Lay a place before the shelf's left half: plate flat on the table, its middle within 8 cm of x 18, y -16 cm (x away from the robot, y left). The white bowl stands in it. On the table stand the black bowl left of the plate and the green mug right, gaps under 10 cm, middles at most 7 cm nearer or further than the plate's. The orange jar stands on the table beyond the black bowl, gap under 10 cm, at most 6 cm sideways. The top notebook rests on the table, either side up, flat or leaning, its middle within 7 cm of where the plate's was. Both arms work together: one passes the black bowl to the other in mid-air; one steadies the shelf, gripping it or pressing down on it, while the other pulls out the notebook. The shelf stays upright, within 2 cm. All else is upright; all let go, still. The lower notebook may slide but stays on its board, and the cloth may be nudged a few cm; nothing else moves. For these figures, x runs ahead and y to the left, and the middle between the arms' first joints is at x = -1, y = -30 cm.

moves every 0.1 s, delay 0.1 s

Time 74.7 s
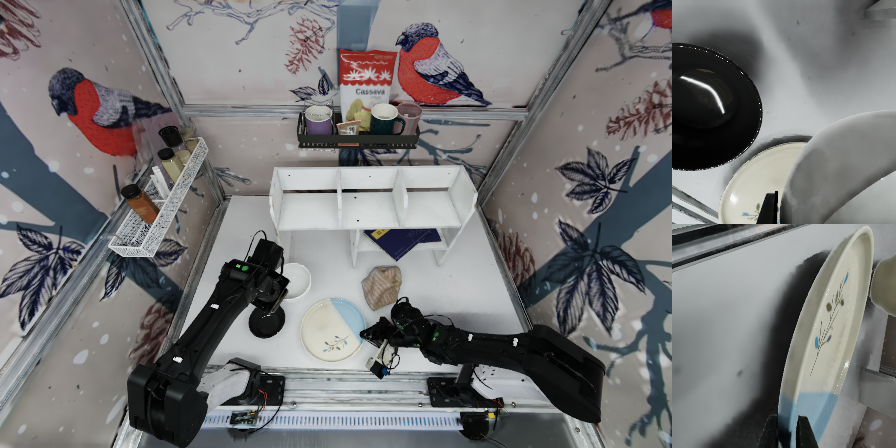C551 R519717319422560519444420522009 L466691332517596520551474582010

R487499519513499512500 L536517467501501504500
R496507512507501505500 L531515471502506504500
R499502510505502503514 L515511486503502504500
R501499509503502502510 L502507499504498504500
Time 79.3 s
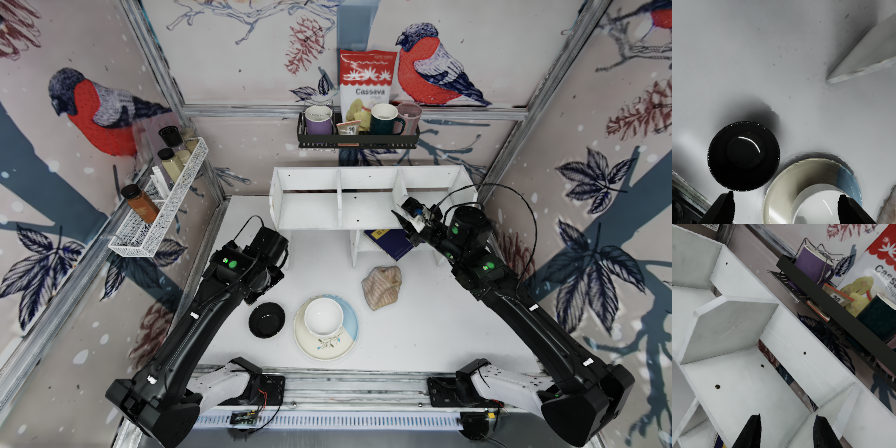C551 R542624377447510584572453551029 L446661339478588542571485569063

R525445572495527535500 L436438524507495528506
R525456576499527533500 L437437525506495528506
R525463578502527531500 L437436525506494528500
R525471578508527529500 L437436525506493527500
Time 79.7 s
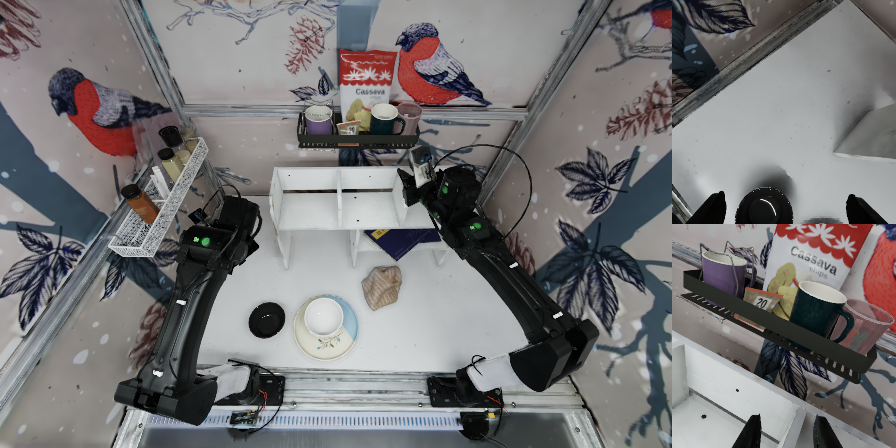C551 R548616401470508595592478531029 L427642349455575548566492574072

R526473578513527527500 L437437526506492526500
R520481570514521521500 L435438529507491525500
R514485563515516516500 L433438533508491524500
R509480537514510512500 L437451527507491519500
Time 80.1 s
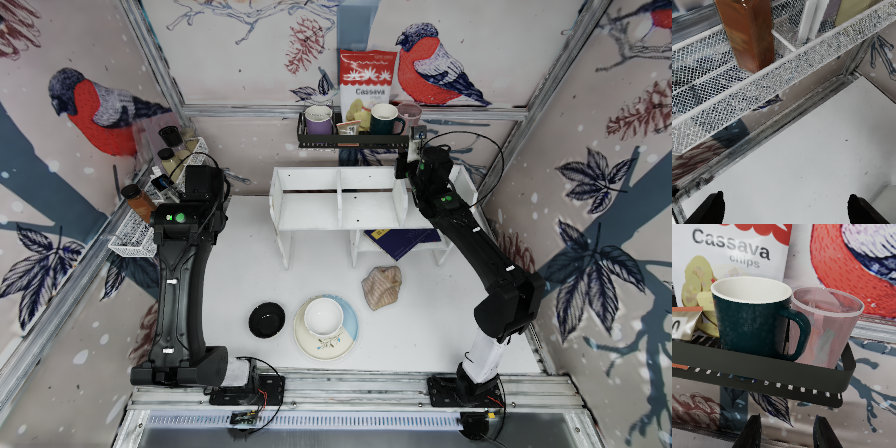C551 R552621426492504600599491508029 L407624358435560547558499581072

R506473516513505510500 L443463521506490514500
R505466501513502508500 L465478512504494509500
R505460498514501508500 L482485507503497507500
R504462498513501507500 L495489504502500505500
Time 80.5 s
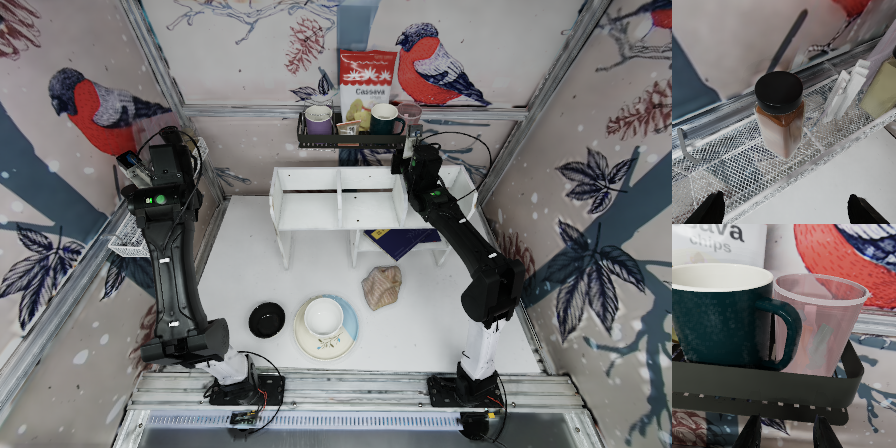C551 R553623431496503600600494504029 L393617363426551544552501586072

R504464498513501507500 L497491502502499504500
R503469499511501506500 L497493501501499503500
R502480500508500504500 L497493501501499503500
R501489500505500502500 L498494501
